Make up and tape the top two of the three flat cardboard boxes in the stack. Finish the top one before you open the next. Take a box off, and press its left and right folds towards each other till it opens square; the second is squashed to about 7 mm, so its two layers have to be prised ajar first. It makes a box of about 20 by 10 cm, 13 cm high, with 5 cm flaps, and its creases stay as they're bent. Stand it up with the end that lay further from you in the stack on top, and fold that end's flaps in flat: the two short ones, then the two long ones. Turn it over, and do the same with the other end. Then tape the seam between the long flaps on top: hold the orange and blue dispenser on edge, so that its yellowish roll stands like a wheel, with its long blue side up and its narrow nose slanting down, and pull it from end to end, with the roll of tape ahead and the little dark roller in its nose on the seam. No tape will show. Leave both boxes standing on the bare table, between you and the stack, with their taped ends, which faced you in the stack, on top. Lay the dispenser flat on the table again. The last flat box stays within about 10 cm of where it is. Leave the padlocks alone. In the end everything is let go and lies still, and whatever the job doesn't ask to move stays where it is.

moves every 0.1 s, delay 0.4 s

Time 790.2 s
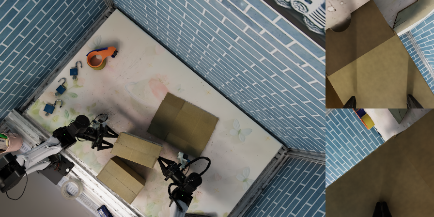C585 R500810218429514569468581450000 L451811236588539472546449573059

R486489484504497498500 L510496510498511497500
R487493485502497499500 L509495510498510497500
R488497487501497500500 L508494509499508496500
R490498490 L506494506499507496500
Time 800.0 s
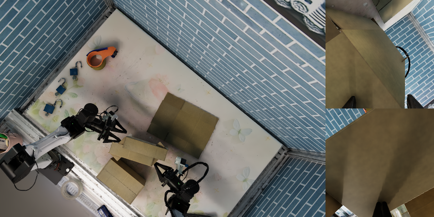C585 R496801212428514568475586456000 L460802242586530460550440563059

R502500501 L499502500
R502501501 L499502500
R502501501 L499502500
R502501501 L499502500
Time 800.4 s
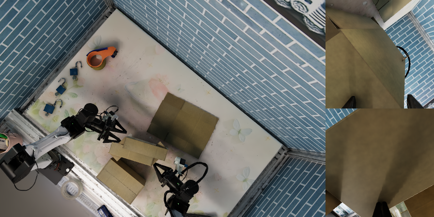C585 R495800212428514568475586456000 L460802242586530460550440562059

R502501501 L499502500
R502501500 L500502500
R502501500 L500502501
R502501500
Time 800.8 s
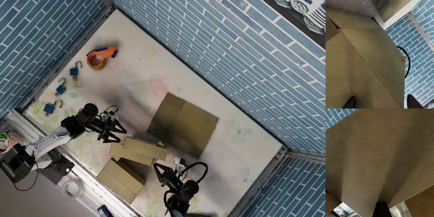C585 R495800212428514568475586456000 L460802242586530460550440562059

L500502501
hold
R506499495501499500500 L491501501499501501476
R511497489502497500500 L482502501498502502476
R516501485501497501500 L477501503499502502487
R518503484500497502500 L476499504499503500500
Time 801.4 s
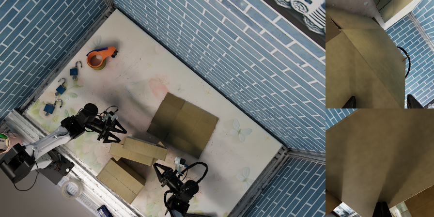C585 R495800212428514568475586456000 L460802242586530460550441563059

R515504488499497503500 L479498501502505498500
R513507490496498504500 L482497499506506496500
R513511497492498503500 L481503494514507496500
R515513502488499502500 L479508490520508496500
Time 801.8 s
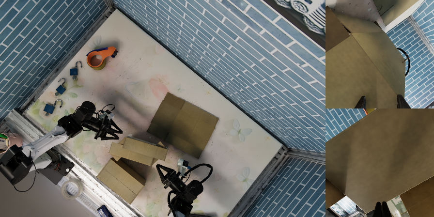C585 R500801210428514568476587456000 L455803244586533461551441563036

R516513507486498501500 L478509486528510494500
R515514508483498501500 L477513484532512494500
R513514506482497502536 L477514483535513494500
R511513503481496502536 L478514485536514494500
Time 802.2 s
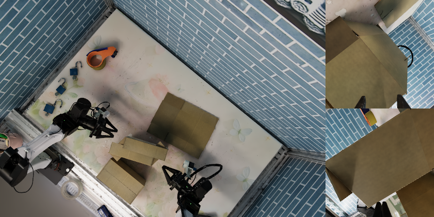C585 R506802209429517568476585454000 L450803245586535462551434555036

R509511500481494503522 L478516485537515495500
R507509497481493504500 L478517485537516495500
R504508497481492504500 L480519484539517495500
R500508497480491504500 L482520483541519495500
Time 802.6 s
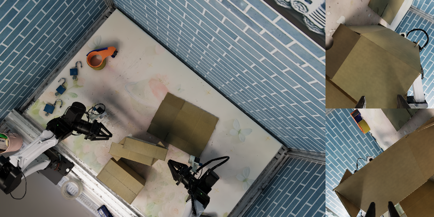C585 R512804215428527564480580444024 L444803241585540465549416524036

R500507503479492504500 L490519483546520494500
R501507508478493503500 L496517483551522492500
R498508513480494502500 L501516481551522491500
R495508516481495501500 L504513483550521489500
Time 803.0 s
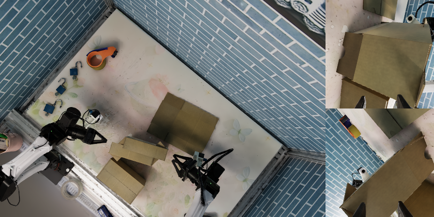C585 R517806219425536556486573433035 L438804237584546470543411483036

R492508513483496501500 L505510487542517490500
R493508510484497502500 L505508490535514491500
R493503505488498502500 L506503495526510491500
R493499502491499502500 L507498497520508492500
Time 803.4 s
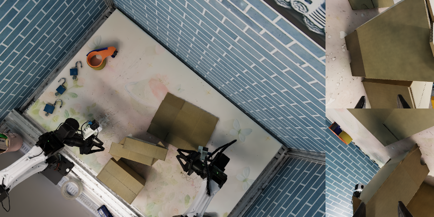C585 R521807225425546547493565424035 L436808230581553475527428436036

R491499497492499503500 L507496499514506493500
R490501496492499503500 L507496498510505494500
R490502496492499504500 L506498498507504495500
R491501496493499504500 L505499499505503496500
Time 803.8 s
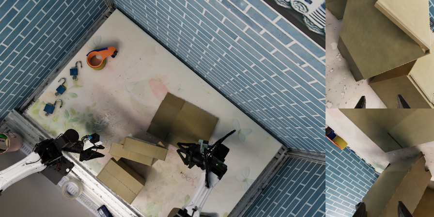C585 R522807231426552542498561421035 L437809224582553479510451414036

R492501496494499504500 L504500500504502497500
R492502496494499504500 L503501500503501497500
R492502496494499504500 L503501500503501497500
R493503496494499504500 L503501500502501498500
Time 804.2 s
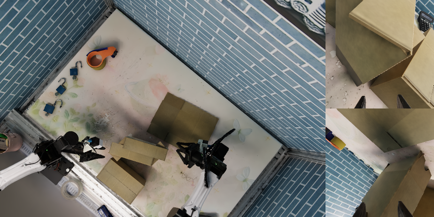C585 R521806231426554540500559419035 L438808224583552479504458410036

R495503497495500503500 L503501500
R498503497497500502500 L502501501
L501501501
L500502500
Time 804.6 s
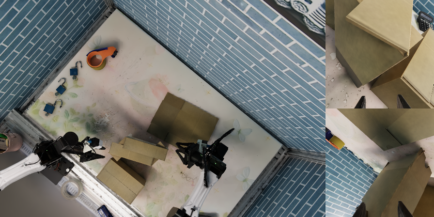C585 R520806231425554538500558418035 L438808224584551479502459409036

hold
hold
hold
hold
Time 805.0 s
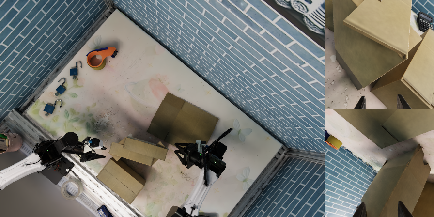C585 R519807230424554536499555416035 L439807224584550480501460408036

hold
R497495501503500498500 L508495503500499499500
R493488502506501497500 L516490506500498498500
R485487501506501498500 L522490507
R478479502507501498500 L525485508500498497500
R480475503508500498500 L524482508501499495500
R485477503508500498500 L520482507501499495500
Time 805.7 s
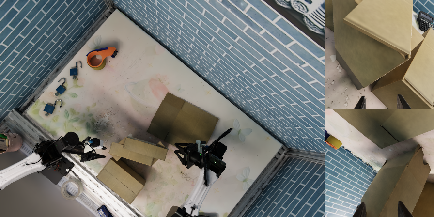C585 R519808230424554536498554416035 L439809224584551479502460408036

R490482502507501499500 L516484506501499495500
R491485500506501500500 L515485505501499496500
R492484499506501500487 L512484506501501496486
R492482499506501500487 L510483505501502495486
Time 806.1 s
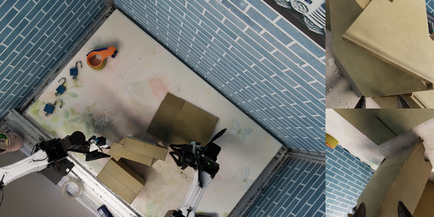C585 R513807228424554536499554416035 L444810225582552479503459409036

R492481498507501500493 L509484506501502495492
R492481498507501500500 L508485506501502495500
R492481498506500500500 L508485507501502495500
R493482498506500500500 L507485507500502495500
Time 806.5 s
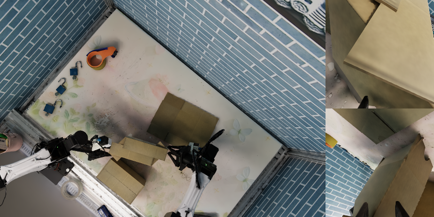C585 R511808227424554536499554416026 L447810225583552478502459409027

R491482497506500500500 L508484507500502495500
R489483495506500500500 L509484508501502495500
R488483494506500500500 L510485508501501496500
R488483495506500500500 L510485508500501495500
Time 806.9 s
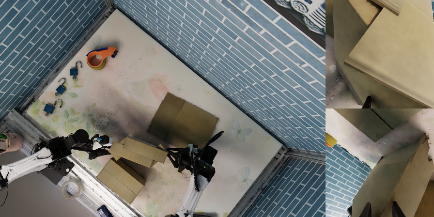C585 R510808226425555536499554416023 L447810226583552478502459409023

R489485496505500500500 L509488509500501496500
R489487497505499499500 L508490509501500497500
R488491496503499500500 L507491507
R487494495502499501500 L506491505
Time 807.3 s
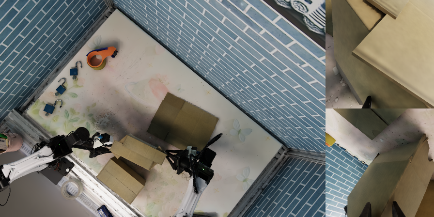C585 R508808223425555537499554416023 L448810228583552479502459409023

R487493496 L506491505
R487493498501499501500 L505491505
R489491500 L505491505
R490490500 L505491504
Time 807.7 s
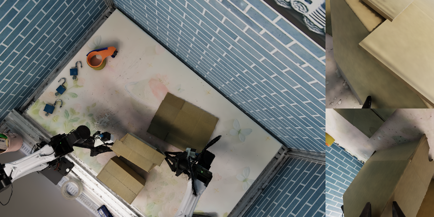C585 R507808221425555537498554416023 L449810230583552479502460408023

R491490500 L505490504
R492489500503499501500 L504491503
R492489500503499500500 L503491501
R493489500503499500500 L502493500
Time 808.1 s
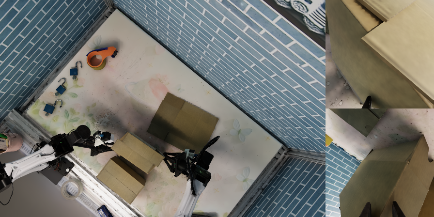C585 R506809220424555536498553415023 L449810230583552479502460408023

R494489500503499500500 L501496498
R497490501 L500497498
R499493501 L500499498
R500497501
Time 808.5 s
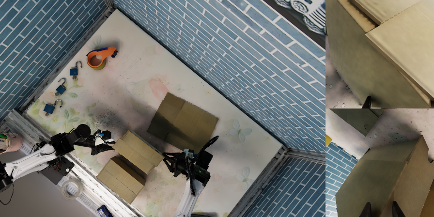C585 R505809220424555535498552415023 L450809232584551480502461408023

R500498501
hold
hold
hold
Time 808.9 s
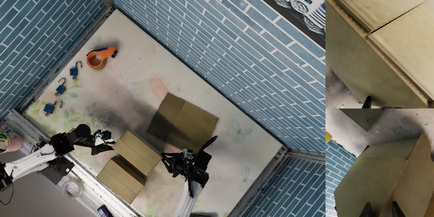C585 R504807220424555536499554416023 L451808231584550479501460408023

hold
hold
hold
R509504498499500501513 L487506496498501502513
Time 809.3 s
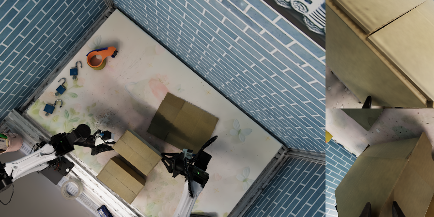C585 R504807220424554536499554416023 L451808231584550479501460408023

R517507495497499503513 L474511491497502505513
R523507496499499502507 L469512492492500506508
R527510497501500502500 L467517493488498508500
R520508492507502502500 L477517499473493512500
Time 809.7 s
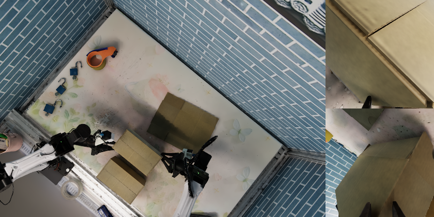C585 R503806220424554536499555416025 L450808231584550479501460408025

R513503490513502502500 L486514504461488514500
R507505488515503503500 L492510508452484516500
R505502488517504502500 L496503511448482515500
R505500491518506502465 L498501512446481515525
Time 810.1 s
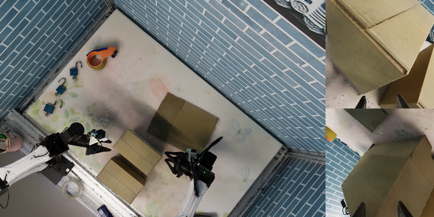C585 R509805220423551538497557418035 L445805232585548478502455411035

R506502493517508502465 L498502512444480515525
R505504497516508501486 L502503510445480515513
R505505500515509501500 L506502510446480514500
R503503502515509501500 L509503507446481515500
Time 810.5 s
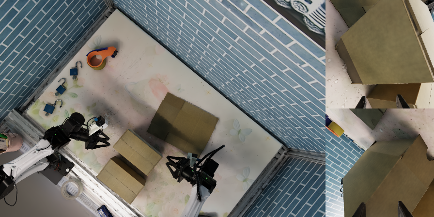C585 R509807215421541546489564424024 L443806237584548473523425438041

R503501503514508501500 L511504507447481515500
R501498501514507501500 L511506505448483516500
R500497499514506501500 L511507503450484517500
R498496495512505501500 L509508503455486515500
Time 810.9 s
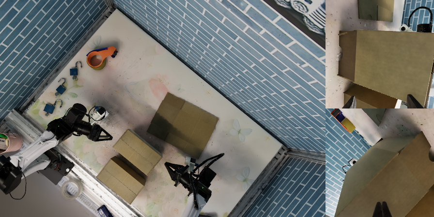C585 R507809211424531557480572434000 L445806242584543467541410488059

R498496495510504500500 L507508502461488514500
R501496497509503499500 L504508500469491511500
R502497498507502499500 L503508499475494510500
R503499499505502498500 L501508499481496507500
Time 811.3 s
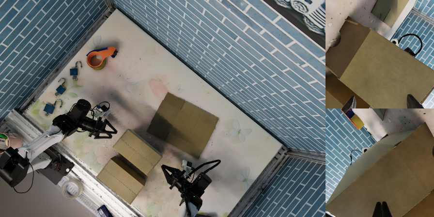C585 R503810208426521564472576442000 L449807245585538463551423537059

R504500499504502498500 L500508498485497506500
R504501500503502498500 L499508497490499505500
R505502500502502498500 L498508496493500504500
R506502501502502497500 L498509496494500503500
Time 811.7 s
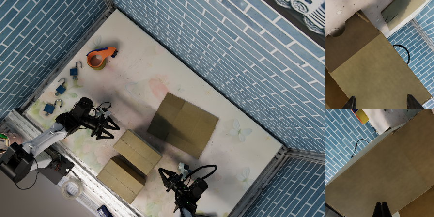C585 R501809205426515566469579447000 L451808246585535461553440561059

R506502502502502497500 L497510495494500503500
R506502502501502497500 L497510495494501503500
R506503502501502497500 L496510495495501503500
R506503502501502497500 L496507495496500503500
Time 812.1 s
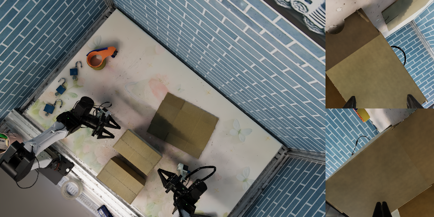C585 R500808204426514566468579448000 L452808246585534461552444565059

R506503502501502497500 L497505495498500502500
R505503502501502498500 L497504496
R503503501 L497503497
R502504501 L498502499
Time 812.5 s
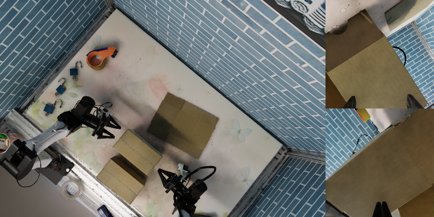C585 R500808204426513566468580449000 L452809246585534459553447566059

R501503501
R501503501
R501503500
R500503500
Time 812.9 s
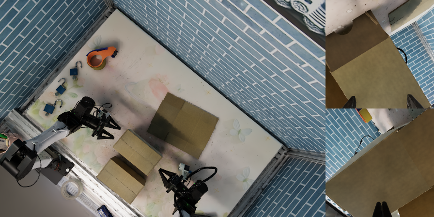C585 R501808205427513567469581451000 L451810245584535459554449567059

R500503499
R500503499
hold
hold
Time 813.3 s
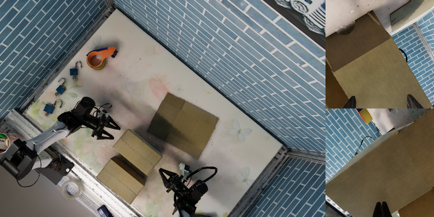C585 R502808205428513568469582451000 L451810245584535459554450567059

R499501506499501498500 L502504499500498502500
R498500512500502497500 L504509497500496503500
R494499515500502497500 L510505497501496502500
R490497516 L518498499504497500500
R488497513502499499500 L520491501505499498500
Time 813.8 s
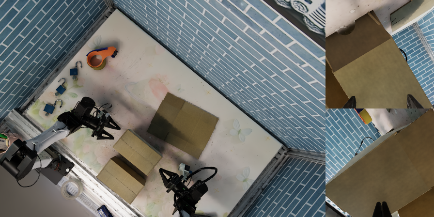C585 R502809205428514568469581450000 L451810245584535459554450568059

R489498510502498501500 L517491501504499497500
R493498507 L514491502504499497500
R494497506 L513492503504499497500
R495495504 L511493503504499497500
